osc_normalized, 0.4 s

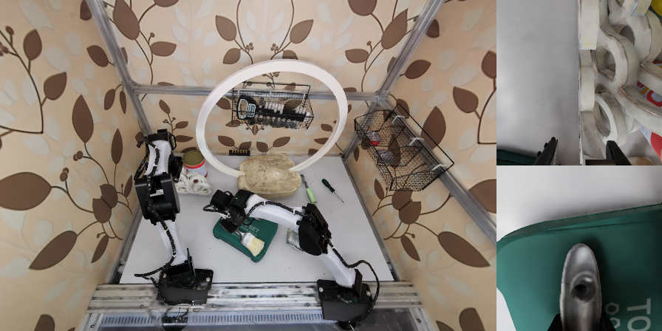R 203 152 71, 10 14 -98, 82 -57 0, 25. L 372 419 164, 12 -2 -99, 99 3 12, 36. Camera -176 90 909, 66 1 -75, 7 -100 4

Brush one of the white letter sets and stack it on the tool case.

[0.000, 0.006, 0.009, 0.008, -0.003, 0.000, 1.00, 0.001, -0.002, 0.001, 0.000, 0.000, 0.000, 0.25]
